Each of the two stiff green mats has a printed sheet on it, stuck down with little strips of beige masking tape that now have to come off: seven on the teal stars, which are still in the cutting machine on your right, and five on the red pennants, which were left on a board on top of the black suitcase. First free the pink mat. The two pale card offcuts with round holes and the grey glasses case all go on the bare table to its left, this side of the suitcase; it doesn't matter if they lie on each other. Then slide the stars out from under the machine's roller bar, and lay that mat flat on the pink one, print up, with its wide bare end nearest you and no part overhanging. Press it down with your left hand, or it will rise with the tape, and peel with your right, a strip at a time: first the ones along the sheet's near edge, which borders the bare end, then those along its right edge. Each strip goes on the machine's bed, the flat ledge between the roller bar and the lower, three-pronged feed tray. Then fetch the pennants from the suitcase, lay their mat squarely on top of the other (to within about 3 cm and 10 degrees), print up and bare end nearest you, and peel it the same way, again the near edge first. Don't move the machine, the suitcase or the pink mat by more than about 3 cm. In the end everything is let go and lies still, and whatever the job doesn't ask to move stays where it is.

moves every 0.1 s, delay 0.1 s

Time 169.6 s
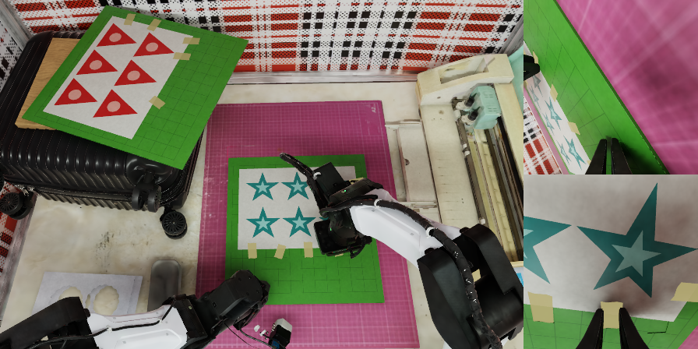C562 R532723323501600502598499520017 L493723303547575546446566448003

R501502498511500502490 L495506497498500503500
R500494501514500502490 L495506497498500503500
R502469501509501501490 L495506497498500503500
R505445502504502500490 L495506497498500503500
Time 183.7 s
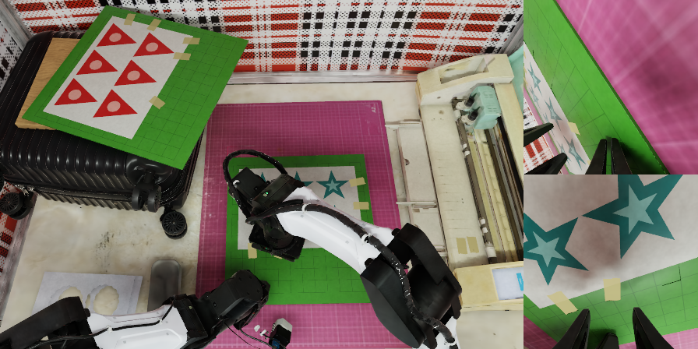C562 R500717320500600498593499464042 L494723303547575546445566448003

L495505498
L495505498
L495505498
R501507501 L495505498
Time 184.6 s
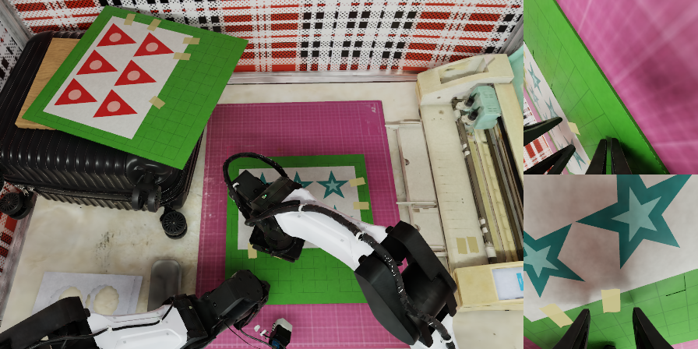C562 R501721320502600498593497464042 L494723303547575546445566448003

R501517500 L495505498
R501517499 L496505498
R502515499500500501488 L495505498
R502515499500500501488 L495505498
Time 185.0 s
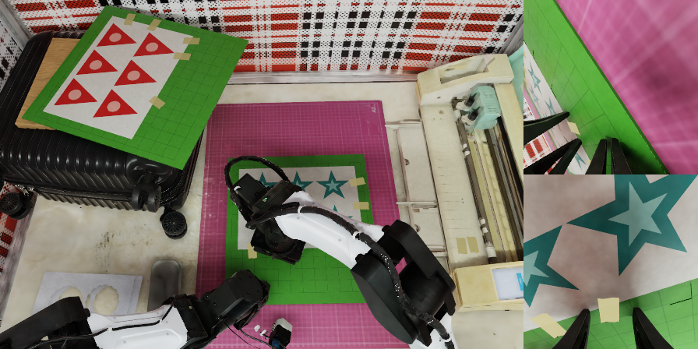C562 R501723320502600499593498464040 L494723303547575546445566448003

R503516498500500500485 L495505498
R506516497499500498492 L495505498
R506516496499500498487 L496505498
R506517496498500499491 L495505498
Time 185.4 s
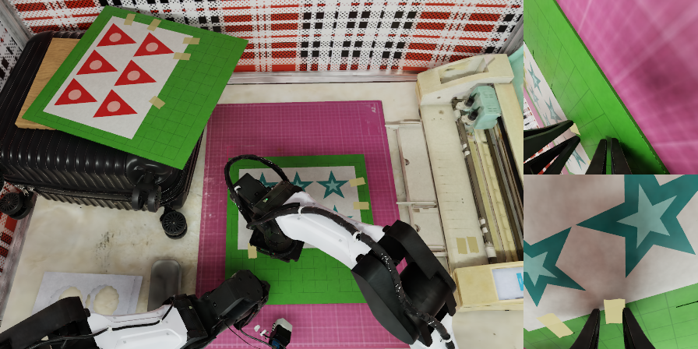C562 R500723321501600500593499464020 L494723303547575546446566448003

R506517496499500499488 L496505498
R505518496498500499492 L495505497
R505518496498500499493 L496505497
R504518496498500499493 L496505497
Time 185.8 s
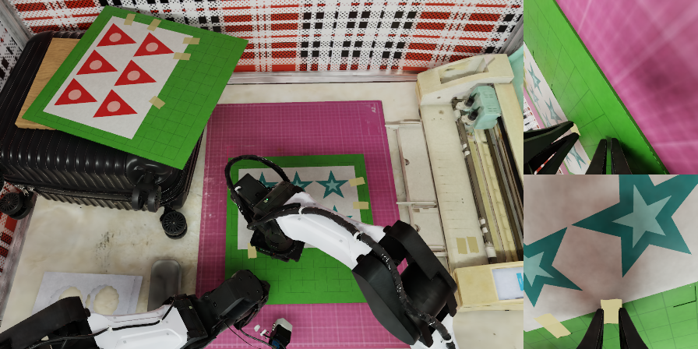C562 R501723321501600500593499464017 L494724303547575546445566448003

R504518496 L495505498
R504518496 L495505498
R504518496 L495505498
R504518496 L496505497
R504518496 L495505498
R504518496 L495505498
R503513497503500497490 L495505498
R503508498507500496490 L495505497
R502499500512500494490 L496505497
R503490503516500493490 L496505497
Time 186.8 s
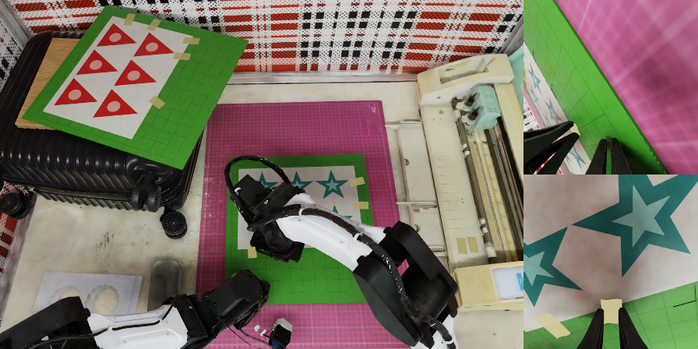C562 R501723321502600504593499464017 L494724303547575546445566448003

R507465504511500495490 L495505498
R511441503505500498490 L495505498
R537441505501498501490 L495505498
R561450507500495503490 L496505497
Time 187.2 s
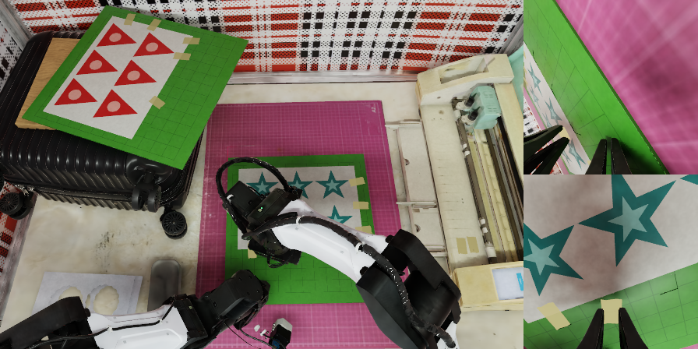C562 R502713322506599511594498465017 L494724303547575546445566448003

R586473502497492501490 L495505498
R591491498494488500490 L495505498
R583499497494484501490 L495505498
R577499499496482503490 L496505497
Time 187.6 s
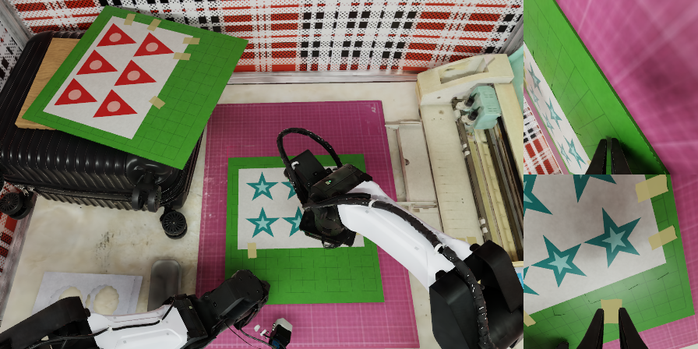C562 R534708325508599507594495465017 L494724303547575546445566448003

R575497502498481505490 L496505497
R574496505499481506490 L495505498
R573497506499481506490 L495505498
R573498506499480505490 L495505498
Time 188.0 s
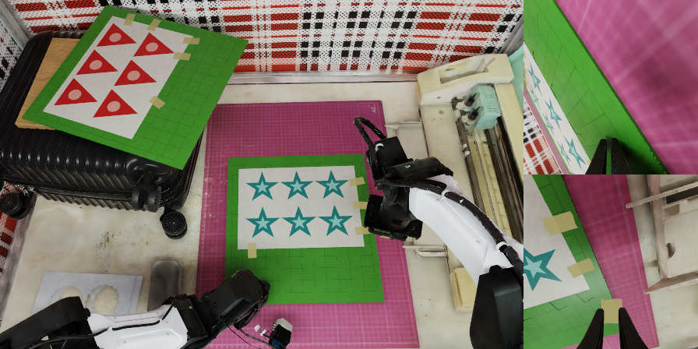C562 R559708326507600502596494472017 L494724303547575546445566448003

R572498505499479505490 L496505497
R573498505499479505490 L496505498
R567500507499480505490 L495505498
R561502508499480505490 L495505498
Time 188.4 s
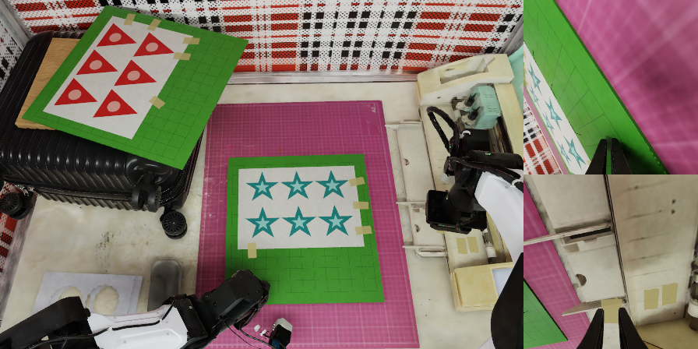C562 R587707328505600500598495481016 L494724303547575546445566448003

R538510505499483504490 L496505497
R518516503500486504490 L496505497
R501517502501489504490 L495505498
R495515504502492504490 L495505498
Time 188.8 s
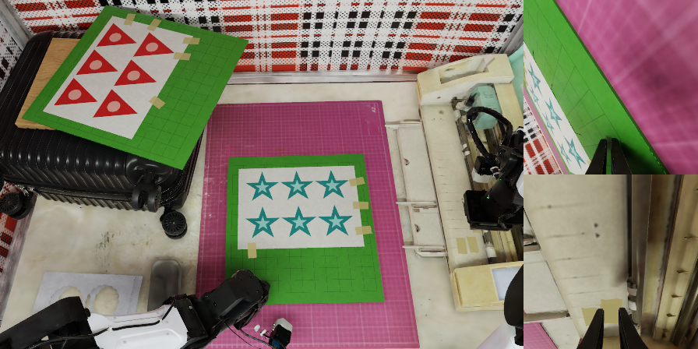C562 R603711329504600497600496493016 L494724303547575546445566448003

R493511504502494504514 L495505498
R493508504503496504511 L496505497
R492505503503497503508 L495505498
R493504503503498503500 L495505498
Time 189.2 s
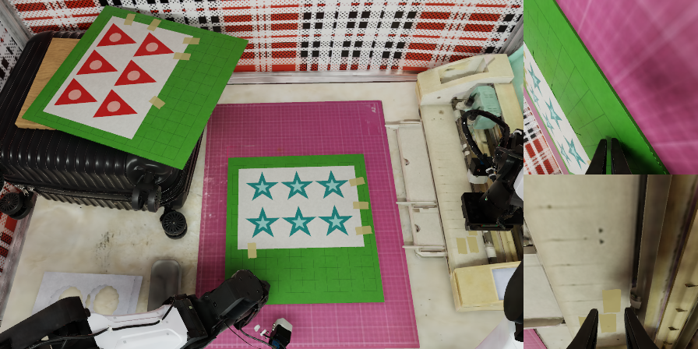C562 R603713329504600497600496496027 L494724303547575546445566448003

R493503502502498503500 L495505498
R493503502502498503500 L496505497
R494491502502498503500 L496505497
R495480502 L495505498
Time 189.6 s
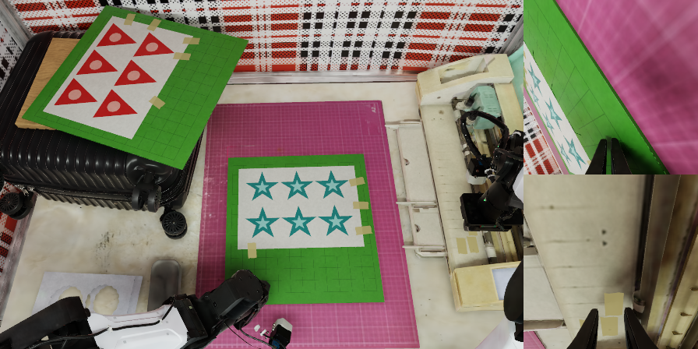C562 R602714329502600498600497497027 L494724303547575546445566448003

R492467501 L495505498
R488456501 L495505498
R463465498502499500505 L496505497
R437478494501499500505 L495505498
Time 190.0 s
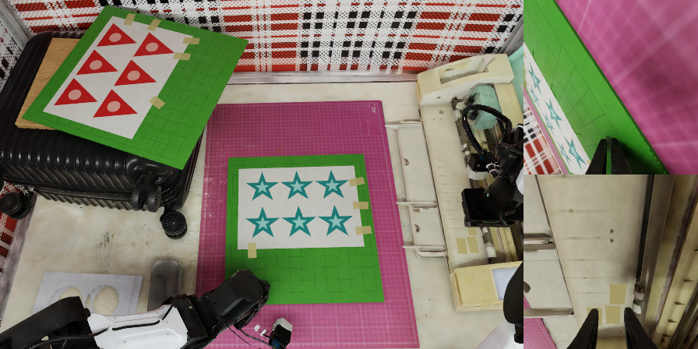C562 R599707331502600499600498499028 L494724303547575546445566448003

R418492490500500501508 L495505498
R414501487498503501505 L495505498
R418503490499506501507 L496505497
R420503494501507500505 L496505497
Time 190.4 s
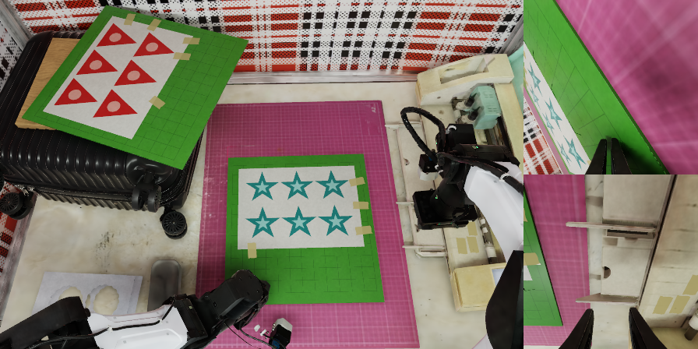C562 R574706328501600497600499507036 L494724303547575546445566448003

R420502496503508500505 L495505497
R420504497503508500500 L495505498
R421508497502509500500 L495505498
R420511500501509500500 L495505498
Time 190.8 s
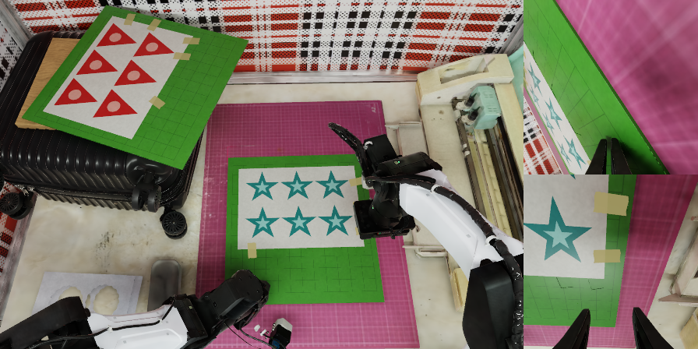C562 R543709324502600498600498509042 L494724303547575546445566448003

R418509503502508501500 L495505498
R417507504503508501500 L496505497
R417506503503507501500 L496505497
R418507501502507501500 L495505498
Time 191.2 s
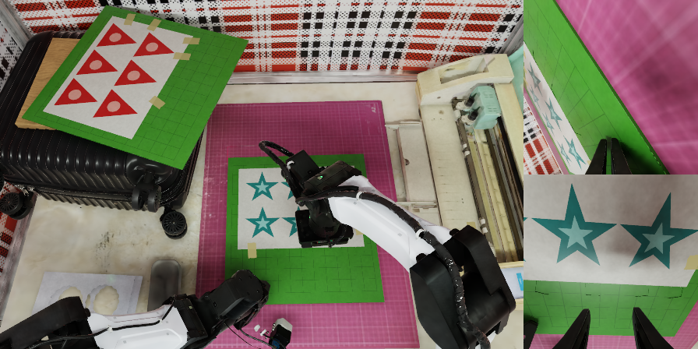C562 R515713323501600499600499509042 L494724303547575546445566448003

R426507499501507500500 L495505498
R434507496500507499500 L495505498
R454505496499506498500 L496505497
R469503496498506497500 L495505498
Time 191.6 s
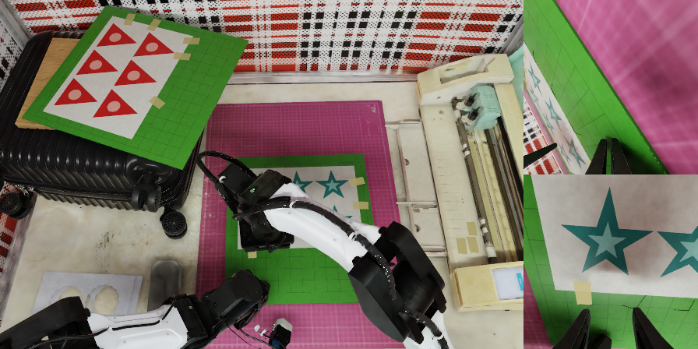C562 R492716323499600501600501509042 L494724303547575546445566448003

R488500496498505497500 L495505498
R499499498498505497500 L495505498
R505498498499504497500 L496505497
R504498499499503498500 L496505497
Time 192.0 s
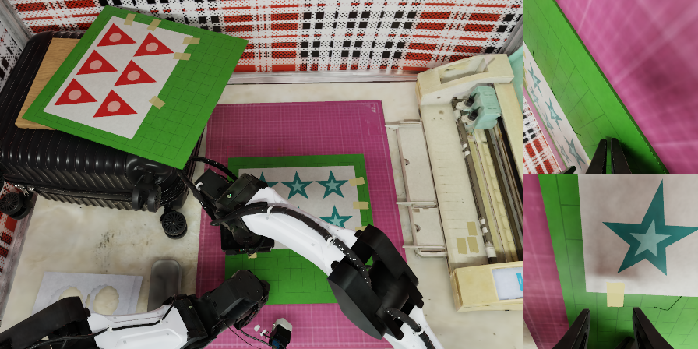C562 R485717321500600500600500507042 L494724303547575546445566448003

R503498500499502498500 L496505498
R503498500 L495505498
R502498501 L495505498
L495505498
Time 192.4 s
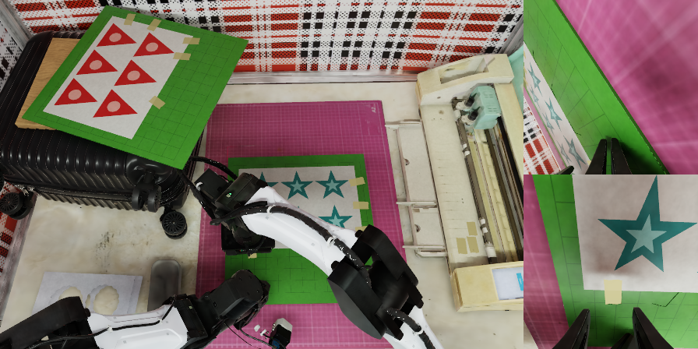C562 R485717321500600499600500505042 L494724303547575546445566448003

R502502501 L495505498
R501502501 L496505497
L496505497
L496505497
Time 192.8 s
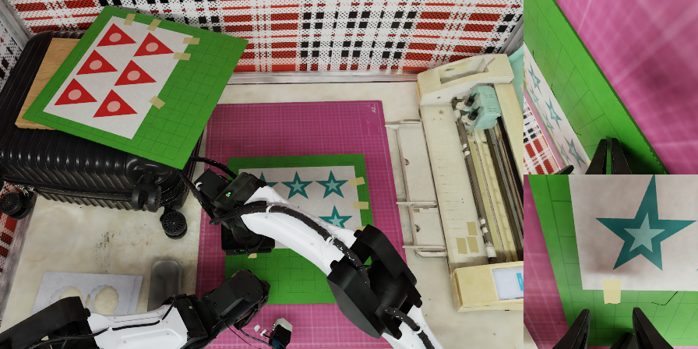C562 R486717321501600498600499505042 L494724303547575546445566448003

L495505498
L495505498
R501507501 L495505498
R501514501500499499500 L495505498
R502518500 L495505498
R503521499 L495505498
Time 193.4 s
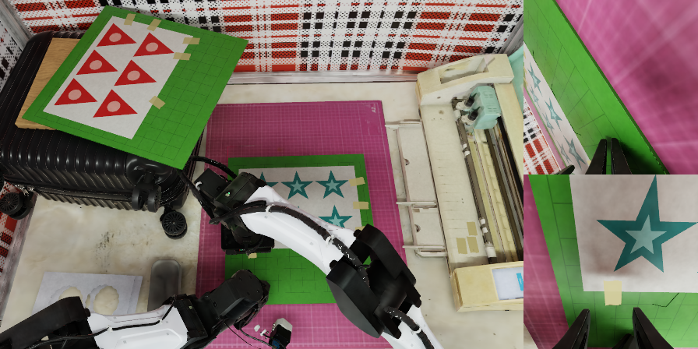C562 R485718321501600499600499505042 L494724303547575546445566448003

R503521498 L496505497
R502519499 L496505497
R501518500 L496505497
R502518500 L495505498
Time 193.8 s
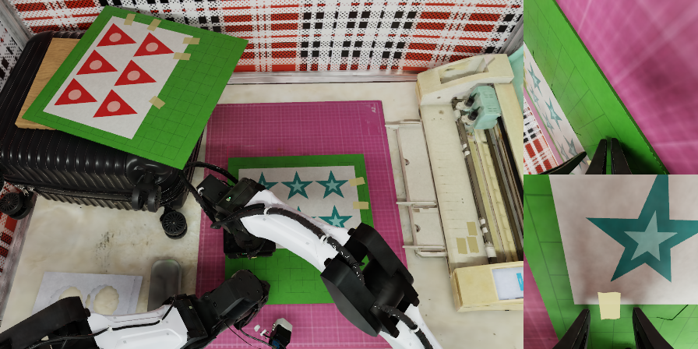C562 R486723320502600498600498505042 L494724303547575546445566448003

R501516500501499500489 L495505498
R502516500501499500489 L495505498
R503516500501499499485 L495505498
R505517499501499498491 L495505498
